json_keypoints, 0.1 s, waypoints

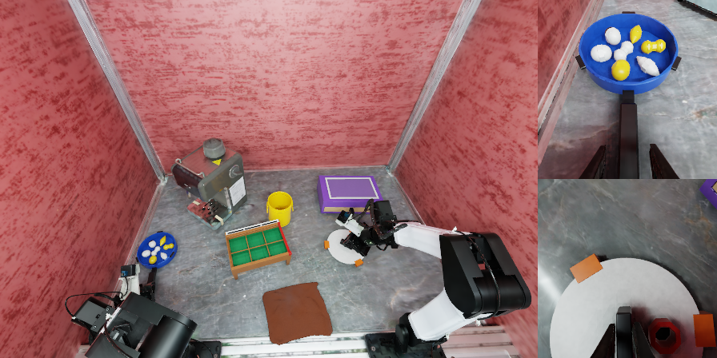R 316 -229 36, 33 40 -85, 78 -62 2, 12. L 187 458 40, 79 9 -61, 12 -99 1, 34. Camera -99 62 803, 70 -1 -71, -4 -100 -2
{"right": {"points": [276.3, -276.5, 138.0, 304.1, -218.8, 35.3, 328.9, -238.6, 35.8]}, "left": {"points": [93.0, 446.8, 113.7, 190.7, 431.4, 40.7, 184.0, 484.5, 40.2]}}

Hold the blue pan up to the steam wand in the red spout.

{"right": {"points": [273.6, -276.4, 136.1, 304.0, -223.3, 32.4, 319.7, -235.7, 32.6]}, "left": {"points": [106.2, 454.6, 109.0, 205.0, 444.5, 36.5, 196.8, 497.8, 37.9]}}
